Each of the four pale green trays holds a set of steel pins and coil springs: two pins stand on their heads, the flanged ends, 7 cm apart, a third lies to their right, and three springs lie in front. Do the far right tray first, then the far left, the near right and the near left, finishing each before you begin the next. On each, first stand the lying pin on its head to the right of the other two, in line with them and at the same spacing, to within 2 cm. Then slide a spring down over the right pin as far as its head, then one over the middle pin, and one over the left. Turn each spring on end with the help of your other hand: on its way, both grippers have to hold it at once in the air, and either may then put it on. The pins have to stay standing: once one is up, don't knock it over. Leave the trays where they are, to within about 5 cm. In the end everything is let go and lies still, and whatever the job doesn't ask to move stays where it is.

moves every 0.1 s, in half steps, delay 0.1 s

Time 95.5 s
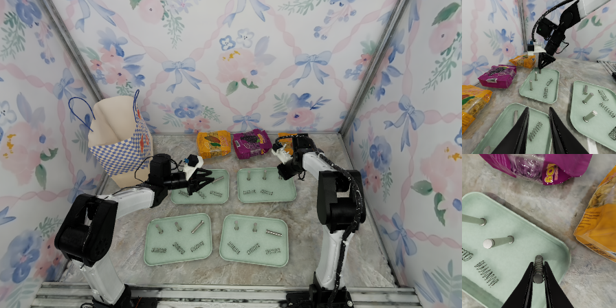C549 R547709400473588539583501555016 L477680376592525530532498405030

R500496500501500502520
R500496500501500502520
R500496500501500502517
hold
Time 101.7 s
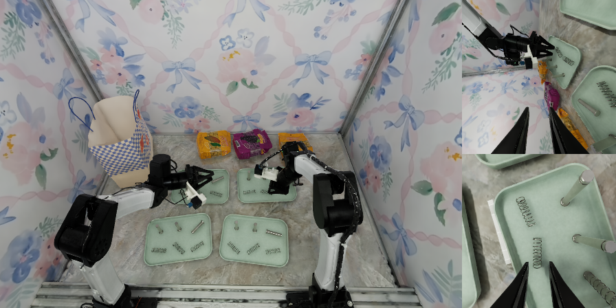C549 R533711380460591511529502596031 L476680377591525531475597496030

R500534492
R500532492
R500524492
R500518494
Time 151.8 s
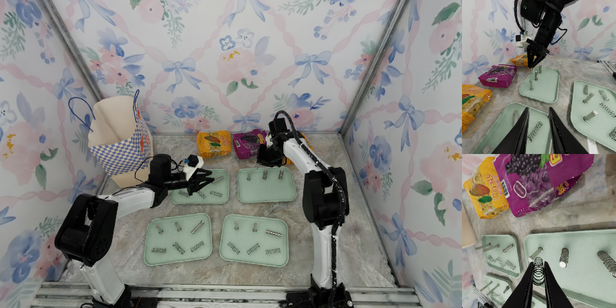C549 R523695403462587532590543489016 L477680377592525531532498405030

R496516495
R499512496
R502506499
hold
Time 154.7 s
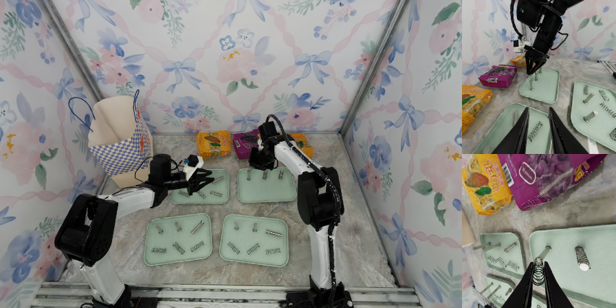C549 R515698401463588530590542489016 L477680377592525531532498405030

R498498499
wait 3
R498500501507484494490
R496500499513470488490
R494500500518458484490
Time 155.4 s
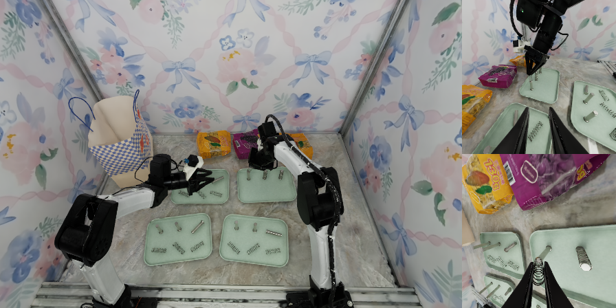C549 R515698401463588530591541492016 L477680377592525531532498405030

R492498500521450481490
R492498500523446480490
R494498502525446480490
R494498500525444480490
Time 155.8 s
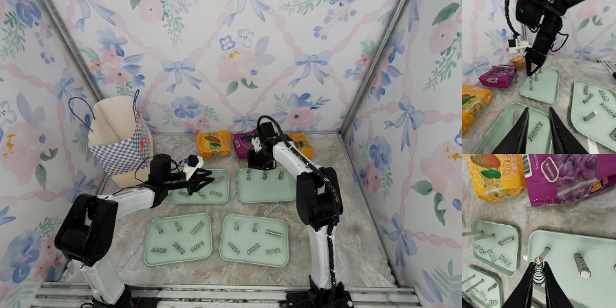C549 R514698401463588530593534515016 L477680377592525531532498405030

R493498498525444478490
R493498496525444478490
R493498496525444480490
R493498496525444480490
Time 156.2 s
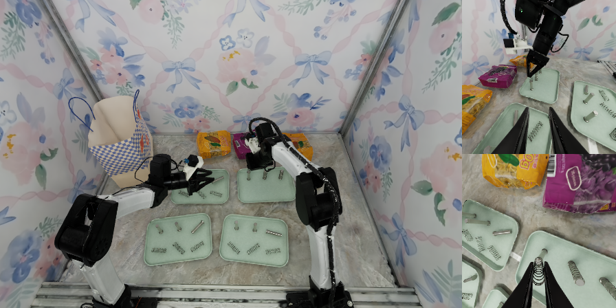C549 R513698400463588530588522541016 L477680377592525531532498405030

R494500493523444480490
R494498493525444480490
R495498491525442480490
R498498492519458486490
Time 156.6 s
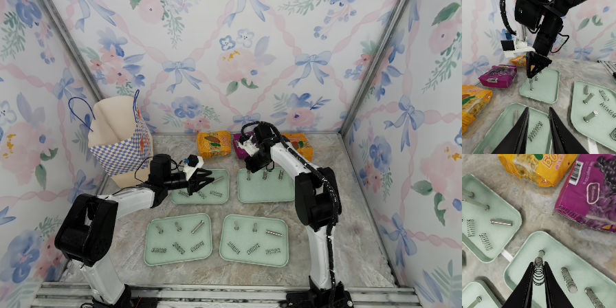C549 R512699400463588530576510564016 L477680377592525531532498405030

R499496496514472492490
R500498500509484495490
R500500500506490498490
R499506498504494499490
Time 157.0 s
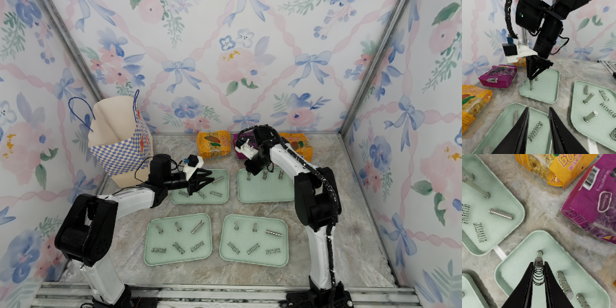C549 R511700399464588530567503574016 L477680377592525531532498405030

R499514498
R499520498
R498522501
R498518501
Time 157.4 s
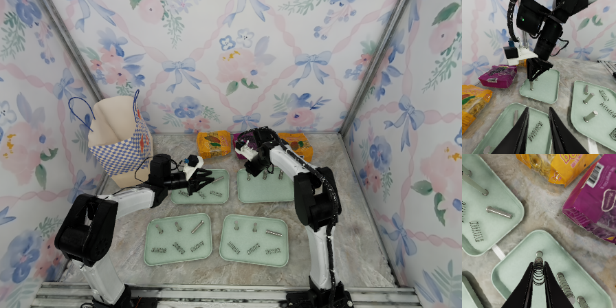C549 R512702399464588530566502575016 L477680377592525531532498405030

R498520501
R498522501
R498522499
R499518498
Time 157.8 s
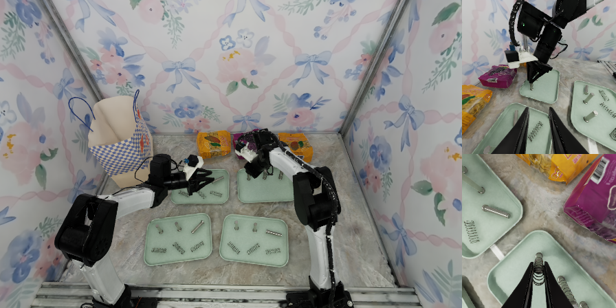C549 R511705399464588530566502575016 L477680377592525531532498405030

R499516498
R500516500
R499520498
R499518498
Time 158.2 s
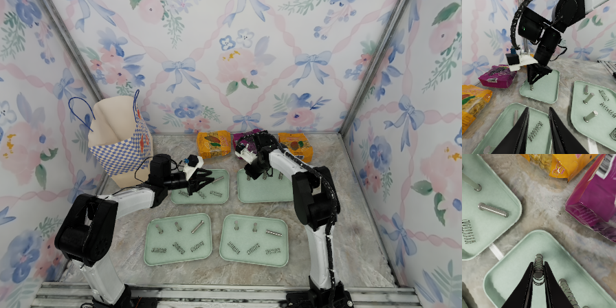C549 R511707399464588531566502575016 L477680377592525531532498405030

R499512498
R500506500
hold
R499504498
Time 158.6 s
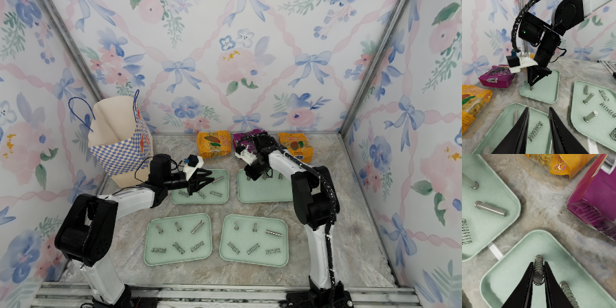C549 R511708399464588531566501575016 L477680377592525531532498405030

R499504498
R499504498
hold
hold
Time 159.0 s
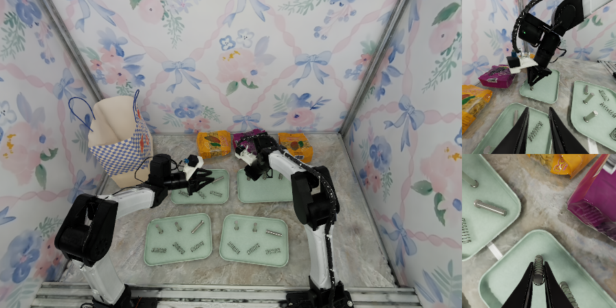C549 R511709399464588530566501576016 L477680377592525531532498405030

R499500498501500502520
R499500498501500502520
R499498498501500502517
R499492502
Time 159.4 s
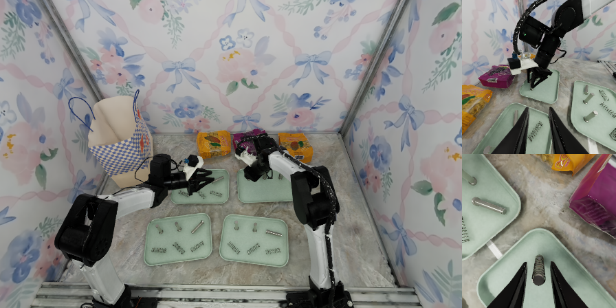C549 R512710399464588530565501576035 L477680377592525531532498405030

R499492502
R499492502
R499492502
R499492502
R499492502
R501492502
R501494502
R501494502
R501494502
R501494502
R501494502
R501494502
R501494502
R501494502
R501494502
R501474502
R501452502
R495424497504498507500 L502506508495498512500
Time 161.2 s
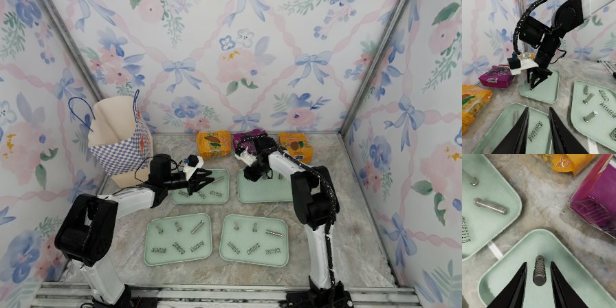C549 R511709399463588530565502576035 L477680377592525531532498405030

R493402492510496514500 L503512516489496524500
R494412487508494514500 L502512520489494526500
R478426469513492521500 L501518523487494533500
R469446451515488529500 L503538516480492539500
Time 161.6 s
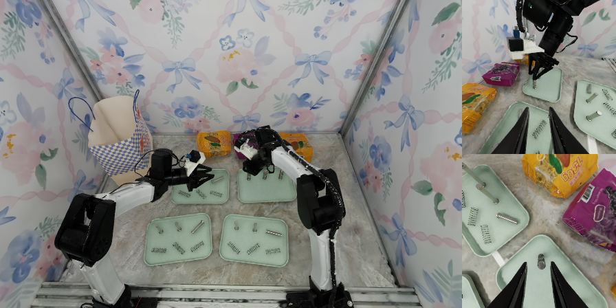C549 R509696399457583535564501577035 L476679380589532532534499406030

R470468450512490526500 L504538513479494535500
R458470452517490530500 L502550514476492539500
R444468454523488535500 L498564513471492542500
R444476452520488532500 L497562509474492539500
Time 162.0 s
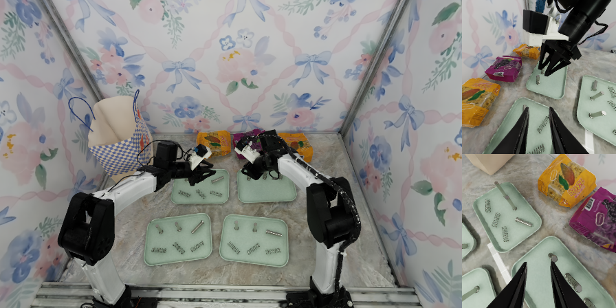C549 R507691391446575538560503580035 L478678383583546533537499407030

R435470451523488535500 L497558509475494541500
R434462453529488539500 L494558508473492543500
R443468457525490534500 L494552508477494540500
R441462455526490538500 L493556504475494541500
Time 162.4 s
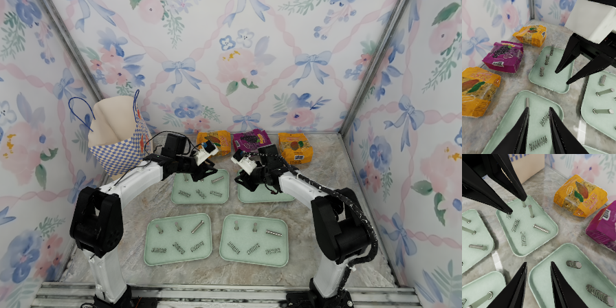C549 R499690380433563540555505584035 L479682387573561531540498409030

R439458456529490539500 L492558502473494543500
R447462455525490536500 L492554502477494540500
R448460459528490538495 L492556500475494543500
R455456470528492538495 L488556495473494542500
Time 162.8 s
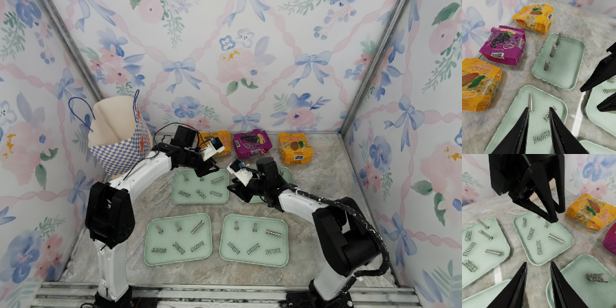C549 R492687372422548541549505587034 L480684390561574528543499410030

R460462470525492536500 L489552499475494541500
R470464482521494527500 L486550488478494532500
R479468494516496518500 L485554486475494537500
R489478499510498512500 L486554489476494539500
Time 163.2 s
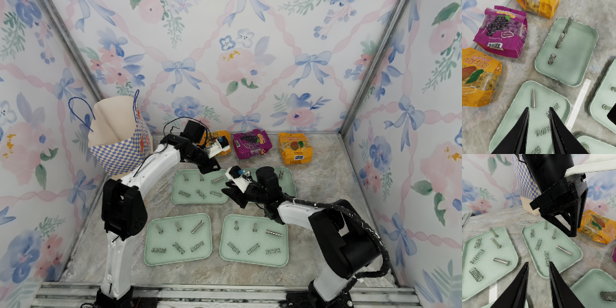C549 R487684367415532542545503589031 L480687393549583525546499411030

R493492498504500507500 L491550498478494538500
R495502497 L487556485476494532500
R497506497 L483556478477494528500
R497508497 L484552480480496523500
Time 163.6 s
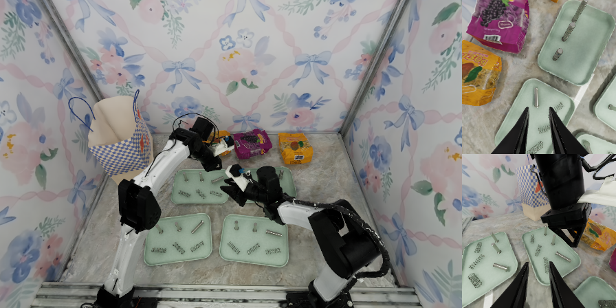C549 R486681368414527543545501589031 L481690395539590522547501412030

R497510497 L487548485483496520500
R499510498 L492544486484496517500
R500510500 L493542483485498513500
R501508502 L492536481487498512500
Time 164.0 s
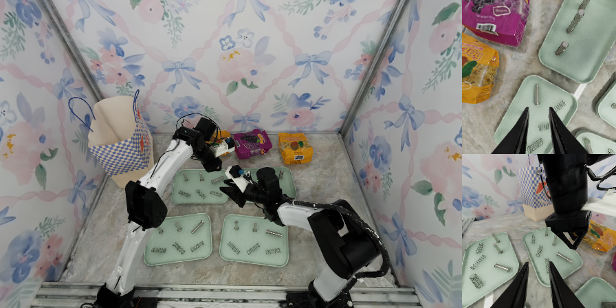C549 R486681367413526543544501590031 L480692396534592520548501412030

R501508504 L492532481488498510500
R501506504 L493530483490498509500
R501504504 L493528485490498507500
L495528485490498507500
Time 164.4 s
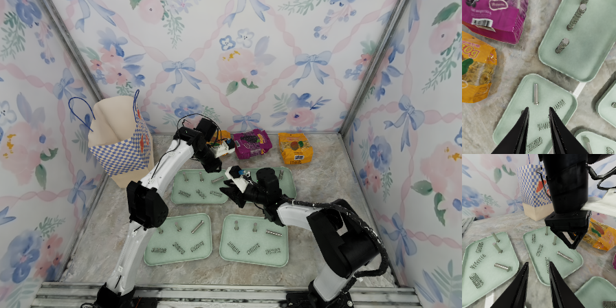C549 R486682367414527542545502590031 L480693395532593518548500413030

L497524489492498507500
L497520490493500506500
L499512496
hold
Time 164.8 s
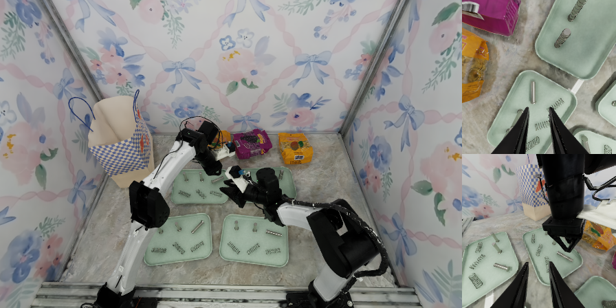C549 R486682367414527543545502589031 L479697393529595514549498413030

L499494502
L501494502
L499496502
L499496502
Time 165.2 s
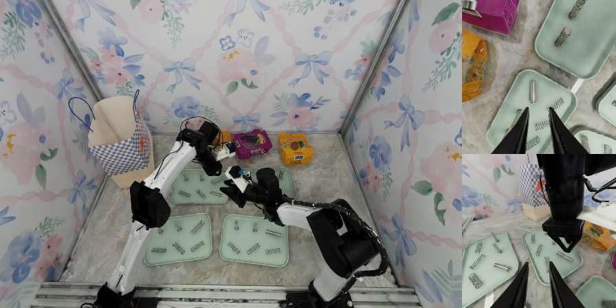C549 R486682367414527543545502589031 L479697393529595514549498413030

L501496502
L501496502
L501496502
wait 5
L505518509
L511536516
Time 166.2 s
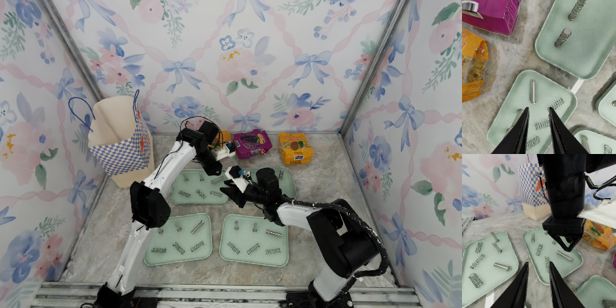C549 R486682367414527543545502589031 L479697393529595515549499413030

L515558523
L516576525
L514558519
L511548517
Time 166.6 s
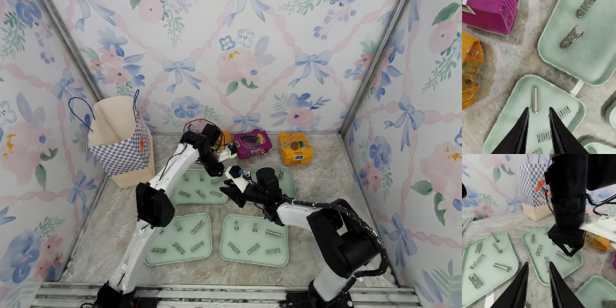C549 R486682367414527543545502589031 L481704396529595514549498413030

L510538514
L513534517
L510534514
L509538510
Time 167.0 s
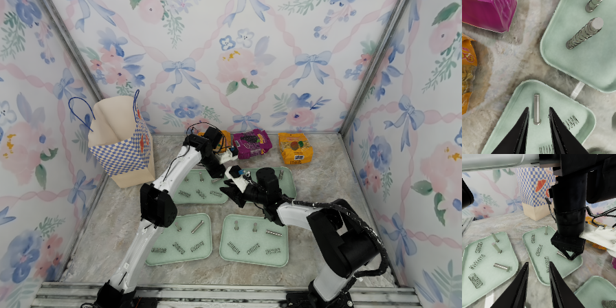C549 R486682367414527543545502589031 L482708398529595514549498413030

L507538508
L506540507
L506544505
L505546503
